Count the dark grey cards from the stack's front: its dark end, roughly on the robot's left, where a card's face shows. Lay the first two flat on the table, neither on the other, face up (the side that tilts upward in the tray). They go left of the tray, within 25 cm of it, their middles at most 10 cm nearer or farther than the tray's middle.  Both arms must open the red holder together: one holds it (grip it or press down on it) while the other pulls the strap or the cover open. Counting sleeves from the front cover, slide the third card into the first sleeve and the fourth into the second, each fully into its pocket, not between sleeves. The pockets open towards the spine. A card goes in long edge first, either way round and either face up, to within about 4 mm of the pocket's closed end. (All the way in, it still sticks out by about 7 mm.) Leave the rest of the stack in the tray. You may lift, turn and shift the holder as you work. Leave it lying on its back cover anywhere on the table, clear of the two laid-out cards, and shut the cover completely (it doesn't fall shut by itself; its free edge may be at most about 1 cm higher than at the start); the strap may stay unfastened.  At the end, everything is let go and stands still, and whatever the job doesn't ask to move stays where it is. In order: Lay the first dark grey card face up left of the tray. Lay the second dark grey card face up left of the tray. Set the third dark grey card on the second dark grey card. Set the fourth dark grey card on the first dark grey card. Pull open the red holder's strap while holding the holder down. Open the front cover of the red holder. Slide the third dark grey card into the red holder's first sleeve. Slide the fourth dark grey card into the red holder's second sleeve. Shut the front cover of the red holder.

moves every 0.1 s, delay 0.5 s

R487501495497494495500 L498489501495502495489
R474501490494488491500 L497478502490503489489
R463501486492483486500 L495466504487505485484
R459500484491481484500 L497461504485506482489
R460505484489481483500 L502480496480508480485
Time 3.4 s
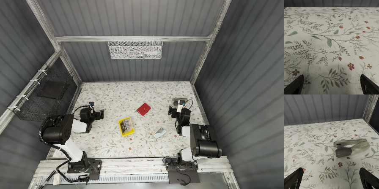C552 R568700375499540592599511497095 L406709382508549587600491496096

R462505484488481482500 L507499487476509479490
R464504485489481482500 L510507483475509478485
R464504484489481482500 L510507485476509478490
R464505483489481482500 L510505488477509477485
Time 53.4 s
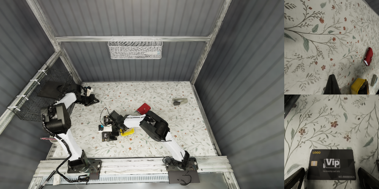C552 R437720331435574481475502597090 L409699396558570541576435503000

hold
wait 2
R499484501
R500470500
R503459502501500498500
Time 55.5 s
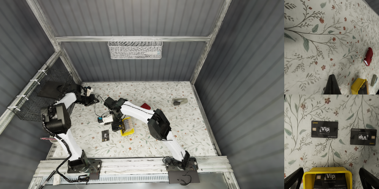C552 R454698341472596493473499596094 L409699396558570541576435503000

R527504501506496478500
R525503500505497480500
R524504499503498484500
R521504500503498487500
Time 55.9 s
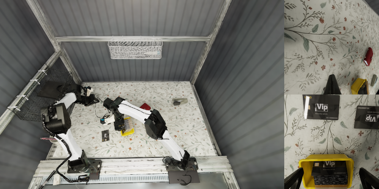C552 R460701344491600497474500596094 L409699396558570541576435503000

R519505499502498489500
R517507499502498489500
R516507498501498490500
R515505497501498491500
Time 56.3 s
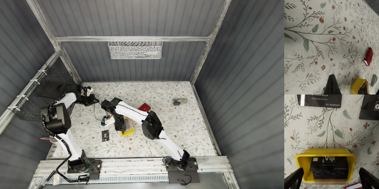C552 R463703345506600502472500596094 L409699396558570541576435503000

R514503497500498492500
R514502497501499492500
R513501498501499492500
R513501498501498492500
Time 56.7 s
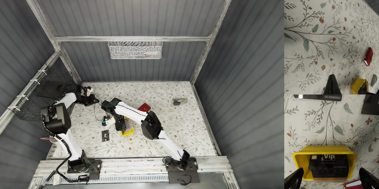C552 R464704346509600504471499596094 L409699396558570541576435503000

R511501498500498493500
R508500498500499496500
R504499500
R501498500
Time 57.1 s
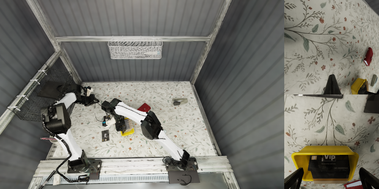C552 R465704345510599503471500596094 L409699396558570541576435503000

R501498500
R500498500
R500498500
R500498500
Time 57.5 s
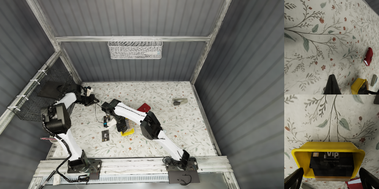C552 R468705345516599504471501596094 L409699396558570541576435503000

hold
R500498500
R500498500
R499497500
R499497500
R498496501
R498496501
R498499501
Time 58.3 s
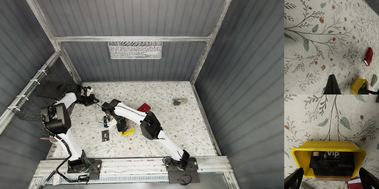C552 R468705345517598504470501595094 L409699396558570541576435503000

R497502500501501501500
R497504500500502501500
R497506499
R497507499
R497507499
R497506499
R497506499
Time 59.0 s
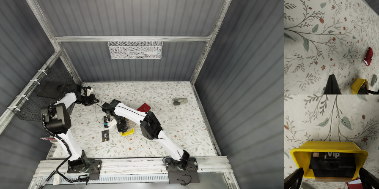C552 R468706345517598504470502595094 L409699396558570541576435503000

R497505499
R497502499
R497500499
R497500499
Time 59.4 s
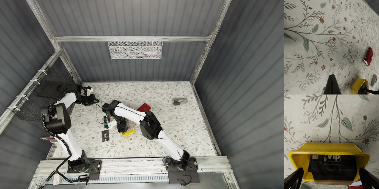C552 R468708345517598504470502595094 L409699396558570541576435503000

R498500499
R498500499
R498500499
R498500499
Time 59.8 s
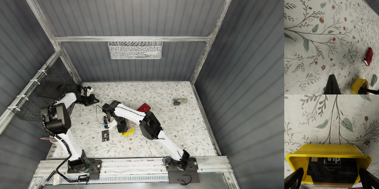C552 R468709345517598504470502595094 L409699396558570541576435503000

hold
hold
hold
hold
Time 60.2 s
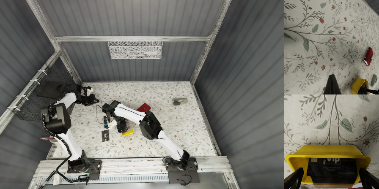C552 R468709345517599504471501596094 L409699396558570541576435503000

hold
R500500500501501500495
R500500501501501500495
R500500501501500500495
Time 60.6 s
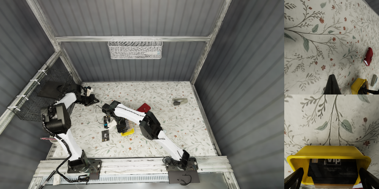C552 R467709344517599503472502596094 L409699396558570541576435503000

R500500500500500500495
R501500500500500500495
R501500500500500500495
R501500500500500500495
R501500500500500500495
hold
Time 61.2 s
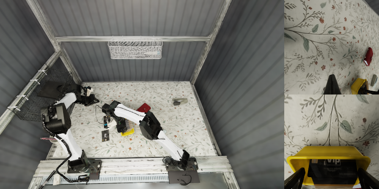C552 R467709344516599503472501596088 L409699396558570541576435503000

hold
R502500499
R502500499
R502499499
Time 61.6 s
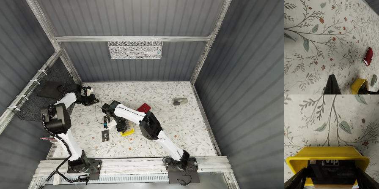C552 R467709345516599504472501596081 L409699396558570541576435503000

hold
hold
hold
hold
